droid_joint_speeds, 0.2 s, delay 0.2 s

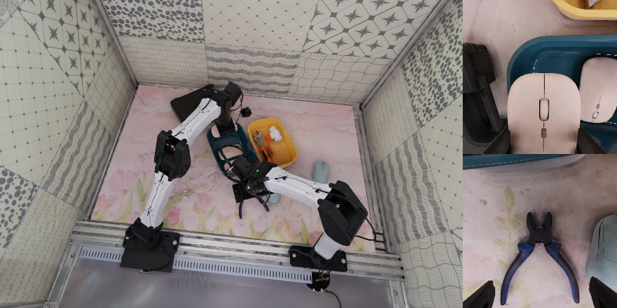R joints 55 99 67 -51 5 33, 203 -45 67, 12 4 -99, 35 -94 1, 92. L joints -27 137 132 -73 -4 37, 462 87 111, 21 -4 -98, -88 -45 -17, 55. Camera -117 20 983, 47 3 -88, 10 -99 2

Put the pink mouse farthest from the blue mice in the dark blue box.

[-0.01, 0.08, -0.16, 0.27, -0.01, -0.01, 0.00, 0.01, 0.18, -0.12, 0.22, 0.07, 0.01, 0.84]
